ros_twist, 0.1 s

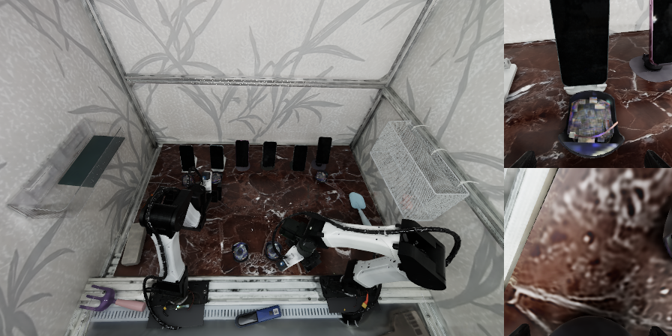R 106 -140 24, 0 0 -100, 87 49 0, 84. L 436 222 51, 93 -18 -31, -19 -98 -1, 80. Camera -122 76 854, 63 -5 -78, -4 -100 3

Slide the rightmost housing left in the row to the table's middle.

right_twist: {linear: {x: 0.016, y: -0.001, z: 0.006}, angular: {x: 0.02, y: -0.08, z: -0.02}}
right_gripper: {position: 0.051}
left_twist: {linear: {x: -0.055, y: -0.038, z: 0.029}, angular: {x: -0.36, y: 0.18, z: -0.18}}
left_gripper: {position: 0.072}
